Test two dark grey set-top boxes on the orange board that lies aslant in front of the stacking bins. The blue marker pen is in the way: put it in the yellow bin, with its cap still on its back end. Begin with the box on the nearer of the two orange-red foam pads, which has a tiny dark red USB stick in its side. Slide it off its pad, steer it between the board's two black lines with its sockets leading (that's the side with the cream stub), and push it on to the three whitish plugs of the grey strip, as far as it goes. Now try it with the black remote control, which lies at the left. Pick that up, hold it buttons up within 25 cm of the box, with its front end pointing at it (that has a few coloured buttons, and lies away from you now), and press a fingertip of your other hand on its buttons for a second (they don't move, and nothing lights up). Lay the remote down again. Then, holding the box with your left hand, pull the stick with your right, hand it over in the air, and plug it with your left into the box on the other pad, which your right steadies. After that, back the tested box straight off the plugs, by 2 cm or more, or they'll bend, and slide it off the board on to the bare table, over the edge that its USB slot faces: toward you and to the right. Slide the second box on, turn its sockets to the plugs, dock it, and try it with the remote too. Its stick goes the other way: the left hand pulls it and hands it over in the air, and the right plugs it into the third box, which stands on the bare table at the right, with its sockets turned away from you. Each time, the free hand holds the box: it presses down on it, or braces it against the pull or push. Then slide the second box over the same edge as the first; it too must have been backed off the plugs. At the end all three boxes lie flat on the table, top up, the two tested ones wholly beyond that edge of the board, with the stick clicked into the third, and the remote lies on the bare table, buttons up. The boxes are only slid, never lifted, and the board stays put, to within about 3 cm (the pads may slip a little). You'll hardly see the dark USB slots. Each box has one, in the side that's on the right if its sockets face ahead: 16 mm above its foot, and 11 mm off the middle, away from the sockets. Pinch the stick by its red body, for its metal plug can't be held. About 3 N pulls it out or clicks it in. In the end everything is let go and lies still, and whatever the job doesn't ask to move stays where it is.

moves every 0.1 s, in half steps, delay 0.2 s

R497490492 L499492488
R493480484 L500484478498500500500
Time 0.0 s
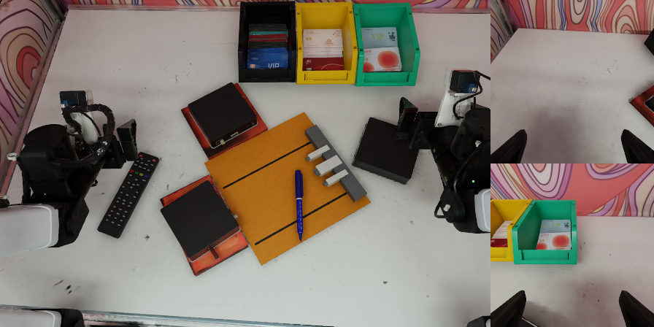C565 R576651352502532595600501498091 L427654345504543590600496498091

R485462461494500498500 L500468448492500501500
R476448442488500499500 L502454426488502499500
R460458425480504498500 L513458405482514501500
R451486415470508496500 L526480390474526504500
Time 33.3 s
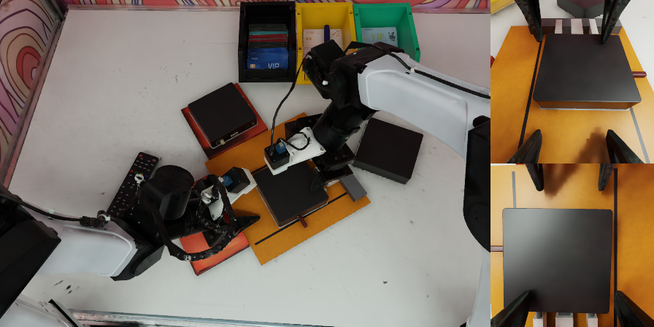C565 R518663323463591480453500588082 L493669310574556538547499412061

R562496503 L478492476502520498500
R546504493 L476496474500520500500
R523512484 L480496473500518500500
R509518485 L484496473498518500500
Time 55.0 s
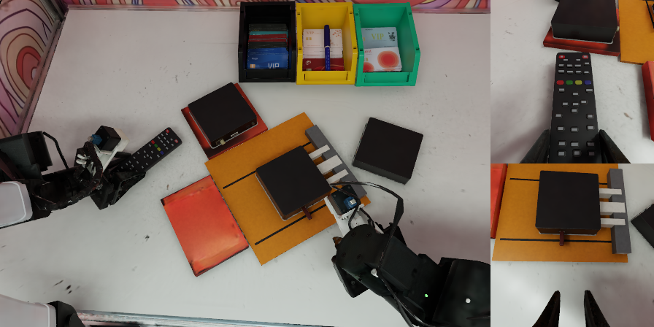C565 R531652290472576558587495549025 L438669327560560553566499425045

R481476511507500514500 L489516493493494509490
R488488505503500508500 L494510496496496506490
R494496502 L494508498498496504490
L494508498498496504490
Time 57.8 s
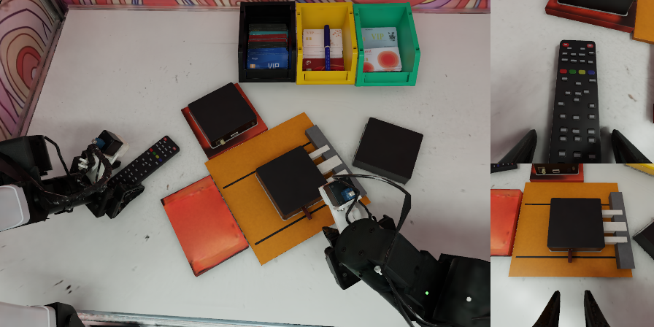C565 R526648292467572561587499548025 L434669323549571550573497432071

R499524508 L621430515472446478483
R499530510 L632446516466434474488
R501538510 L638450520464430475482
R501538508 L644446521464426475488
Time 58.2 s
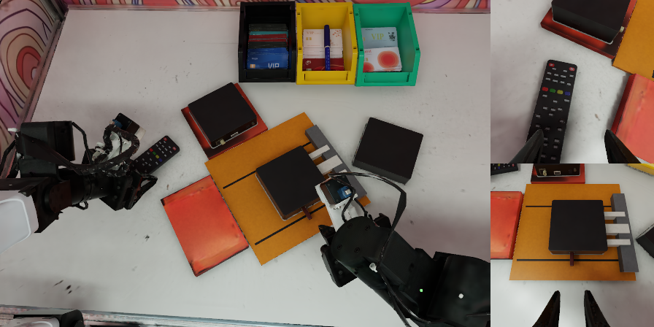C565 R525650294467571561588500548025 L449662321538580546585489448052

R501536508 L648452517460426475482
R499532508 L649462507456426475488
R499530508 L646466501454426477483
R499528508 L644468497452426480489
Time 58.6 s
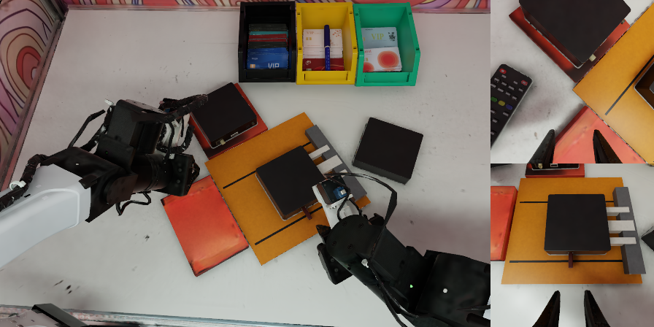C565 R525654295467572561588500547025 L471657322525588539596480481029

R501526508 L650464499456430477484
R502526506 L656464500458434477490
R502526504 L640476493462446477487
R504524504 L620490489464456479492
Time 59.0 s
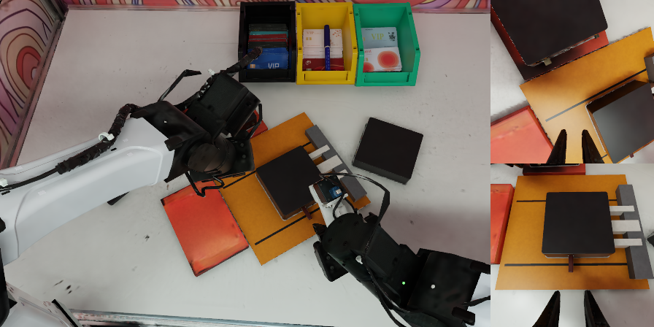C565 R524657296467572561588500547025 L493654324516594529596478519008

R504522502 L577518480470470480500
R506518502 L557536480477482482500
R506518502 L541536481483492481500
R508520499 L541530483487500481500
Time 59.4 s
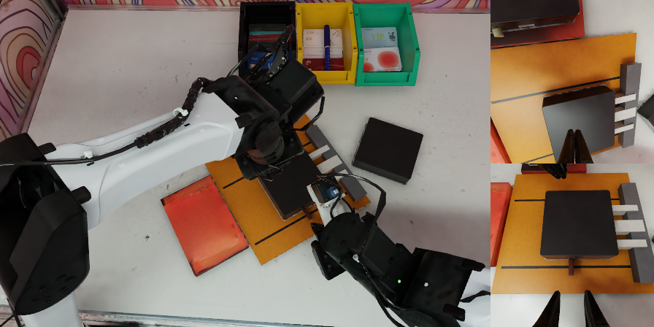C565 R523659297466571561588501548025 L505656324512597523589480541000

R508520499 L541518487488506479500
R510518497 L545506491492508479500
R510516497 L547498490492508477500
R510514497 L547498490492510477500
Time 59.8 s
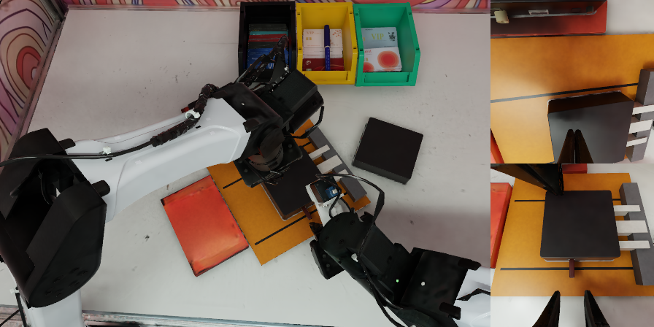C565 R523659297466571561588501548025 L504660323510597521587482545000

R510516497 L545498489492510479500
R510512497 L545498489492510479500
R504506500 L539498487493510481500
L531500488491508485500
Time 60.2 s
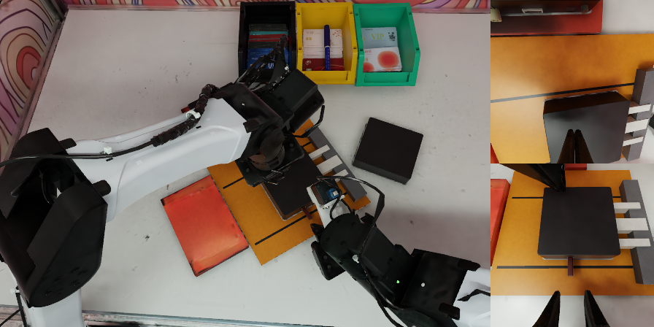C565 R524661297467572561588500548025 L506660324513597521587479545000

L521500488493506488500
L513500491493506492500
L508498493498504496500
L504498496
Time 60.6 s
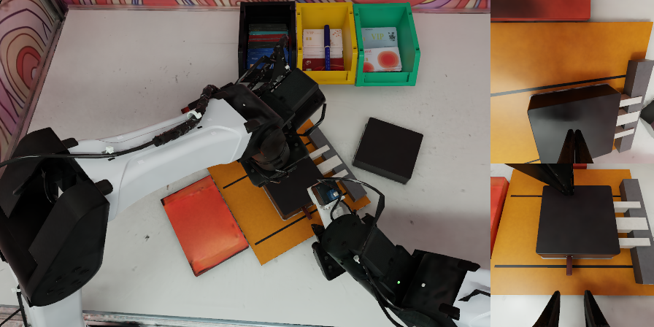C565 R524661297466571562588500548025 L509660323519596518586475544000

hold
hold
hold
R498506502 L500504500
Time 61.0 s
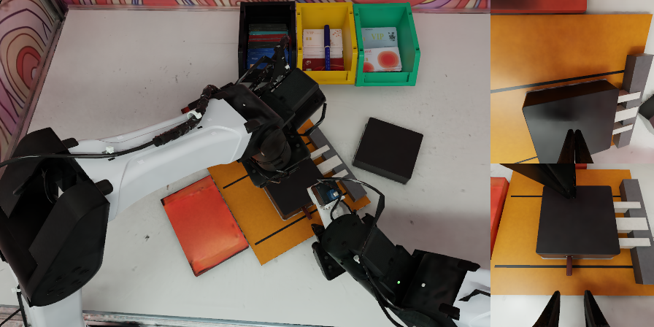C565 R524661297466571562588500548025 L510660322520596517587474543000

R494512506 L500508500
R491518511502500502500 L500512500
R487518513 L500516502
R485514513 L502518502
R481512515504498504500 L502518502
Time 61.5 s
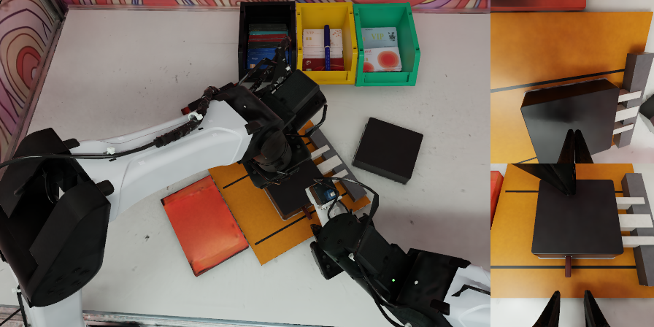C565 R524665298468573561588499548025 L510661322521596517587474543000

R481508515504498506495 L502516502
R483508513504498504495 L500516502
R487500511504498506500 L500512502
R488496507504500504500 L498508502
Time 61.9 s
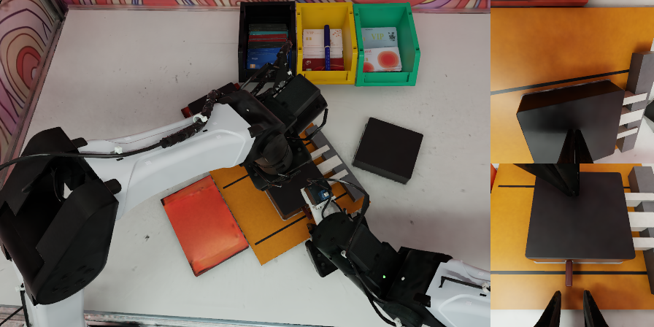C565 R522668299468572561588498548020 L511663322521596517587474542000

R492494505 L498506502
R494494502 L498504502
R496494502 L498504502
R496494502 L498504502
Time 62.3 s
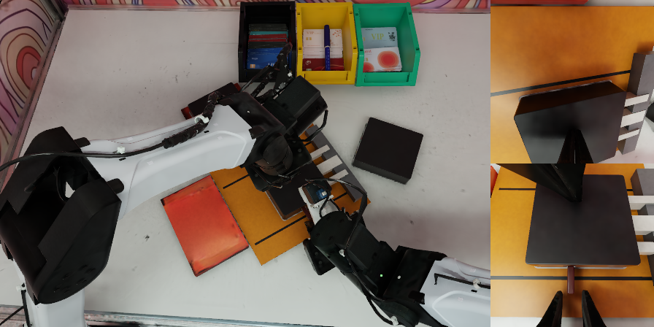C565 R521668300467571562587499548020 L511663322521596517587474542000

R496494502 L498504502
R496494504 L498504502
R498496504 L498504500
R498496504 L498504502
R498496504 L498504500
R498496502
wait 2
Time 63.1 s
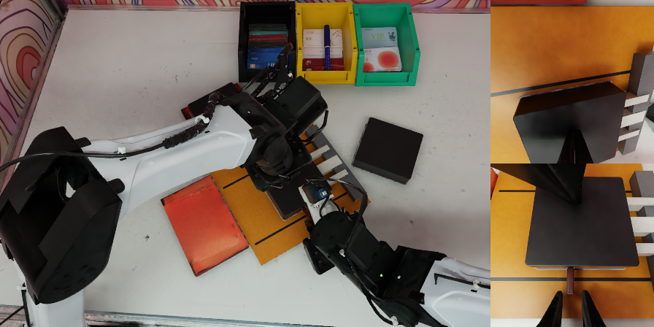C565 R521668300467571562588499548020 L511664322520596517587474542000

hold
R496498500
hold
hold
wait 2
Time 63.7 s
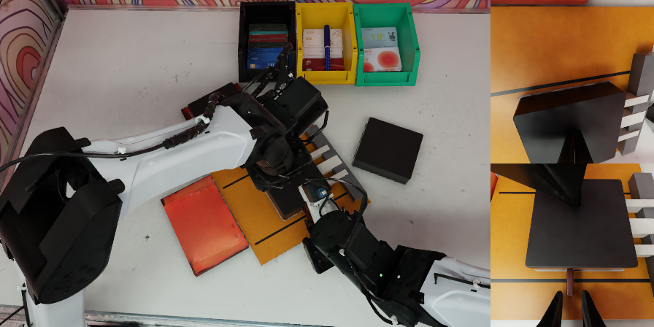C565 R521668301467570563588499548020 L511664322520596517587474543000

hold
R498500498
R496500498
R496498498
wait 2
R504504500
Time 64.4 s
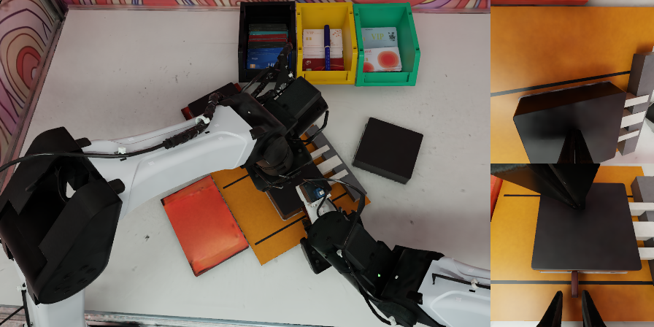C565 R520667301466570563587499548020 L511664322520596517587474543000

R504504498
R504504498
R504504498
R504504500
R502502500
hold
R502502500 L481528483491500511500
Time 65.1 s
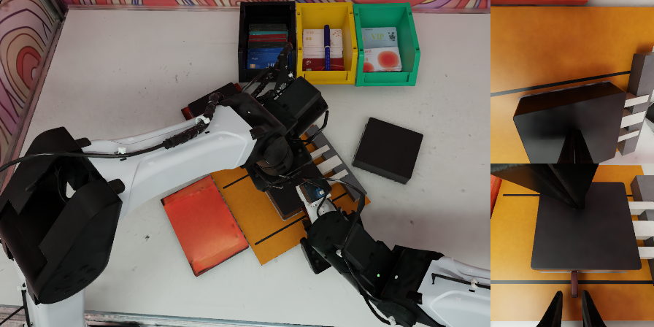C565 R520667300467570563588499548020 L511664322520596517587474543000

R504502500 L461554467482500521500
R504502500500500500480 L463554467482500521500
R504502500500500500480 L463552467481500519500
R502502498498498502494 L464552469481500519500
R500502498498498502495 L464552469481500519500
R498502496 L463552467481500519500
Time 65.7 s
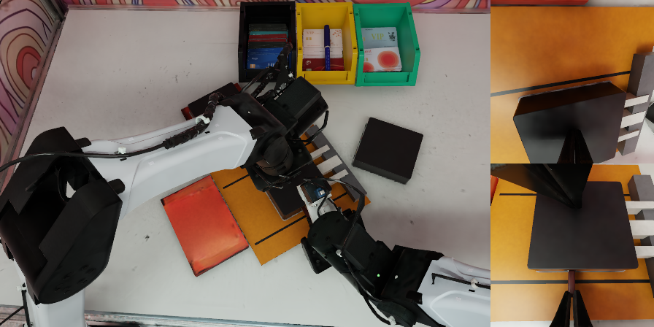C565 R521667301468570563588498547005 L511664322520596517587474543000

R498502496 L464552469481500519500
R507516485494496496496 L450560474484498525500
R516528477489494491496 L434570479484494531500
R524536468485494487496 L436570477484494531500
R531544460483494485496 L440570474484496531500
R533544457483494485496 L440568474484496531500
R537542455483494483496 L440568474484496531500
R539542453483494483496 L440568474484496531500
R540542451483494483496 L440568474484496531500
R535534455487496485496 L440568476484496531500
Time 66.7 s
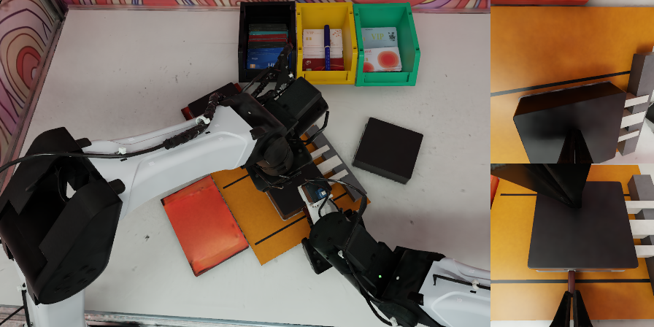C565 R521667300467570563588499548005 L511664322520596518587474543000

R527526462489496489496 L438568477484496529500
R522518466493498492496 L442570470480498530500
R516510471496498496496 L443570464478500528500
R516506471498498496496 L456556469482500521500
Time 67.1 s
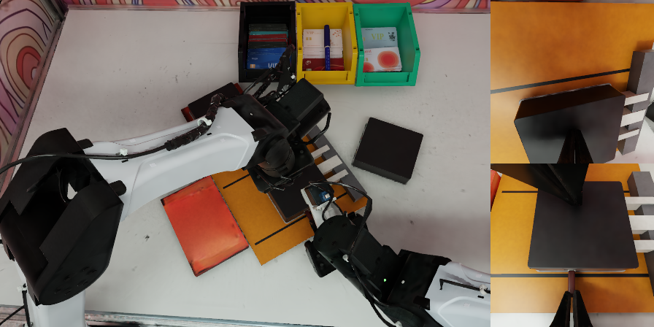C565 R522667299466570563588500548005 L511664321520596517587474542000

R514502471500498498496 L468540476487500515500
R514502471 L475530484491500513500
R514502471 L477522492493500511500
R512502477 L478520498495498510500
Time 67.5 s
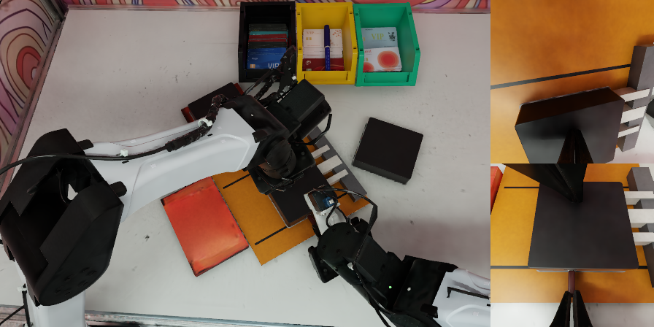C565 R523667296466570563588500548006 L512664320521596516587474542000

R509502481 L478516502497498510500
R507502487 L478516502497498510500
R505502488 L476516502497498510500
R505502490 L476516502497498510500
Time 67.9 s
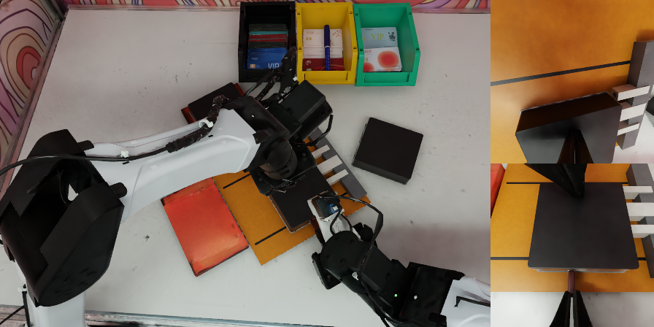C565 R524667295466570563588500548006 L513664320522596516587473542000

R505502490 L476516502497498510500
R505504492 L476516502497498510500
R504504494 L476516502497498510500
R502504496 L476516502497498510500
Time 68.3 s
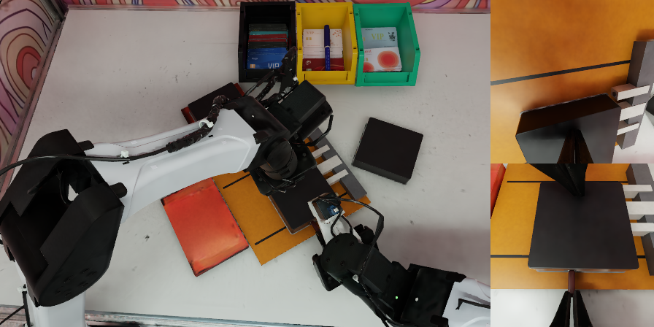C565 R524667294466570563588499548006 L513664320522596515587473542000

R502504498 L476516502497498510500
R502502498 L476516502497498510500
L476516502497498510500
L476516502497498510500
